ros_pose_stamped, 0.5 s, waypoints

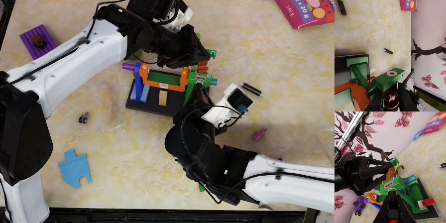R 285 -52 167, 98 -3 -20, -16 -73 -67, 15. L 377 -58 171, 11 -75 -66, -14 -67 73, 24. Camera -2 12 712, 41 1 -91, 1 -100 -1
right_pose: {position: {x: 0.2852, y: -0.0525, z: 0.1672}, orientation: {x: -0.715, y: 0.295, z: -0.594, w: 0.222}}
right_gripper: {position: 0.0146}
left_pose: {position: {x: 0.3769, y: -0.0579, z: 0.1710}, orientation: {x: 0.909, y: -0.039, z: 0.080, w: 0.407}}
left_gripper: {position: 0.0237}

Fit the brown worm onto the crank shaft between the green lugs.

right_pose: {position: {x: 0.2948, y: -0.0582, z: 0.1690}, orientation: {x: -0.702, y: 0.311, z: -0.602, w: 0.220}}
right_gripper: {position: 0.0000}
left_pose: {position: {x: 0.3769, y: -0.0579, z: 0.1710}, orientation: {x: 0.909, y: -0.039, z: 0.080, w: 0.406}}
left_gripper: {position: 0.0227}
